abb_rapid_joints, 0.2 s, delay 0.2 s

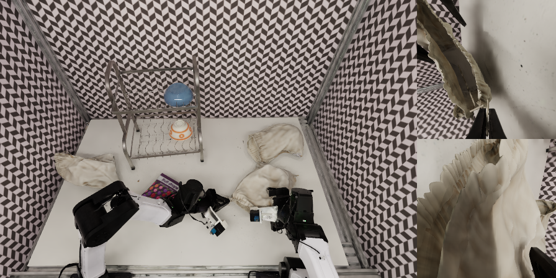R joints -5 44 18 -20 -17 -99, 244 -278 81, 68 22 -70, 70 8 71, 94. L joints -53 113 48 37 17 99, 259 -115 60, 28 -85 -44, -14 42 -90, 2. Camera -112 -52 889, 63 0 -78, -1 -100 -1
T_ROB_R: MoveAbsJ [-5.2,43.7,17.9,-19.8,-17.0,-98.8], vmax, fine, tool0;
T_ROB_R: g_MoveTo 93.5;
T_ROB_L: MoveAbsJ [-53.1,112.8,48.4,36.9,16.9,99.4], vmax, fine, tool0;
T_ROB_L: g_MoveTo 1.9;

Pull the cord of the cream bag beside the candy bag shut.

T_ROB_R: MoveAbsJ [-4.1,44.2,17.7,-18.8,-15.4,-98.8], vmax, fine, tool0;
T_ROB_R: g_MoveTo 77.7;
T_ROB_L: MoveAbsJ [-53.1,112.8,48.4,37.0,16.8,99.4], vmax, fine, tool0;
T_ROB_L: g_MoveTo 0.0;
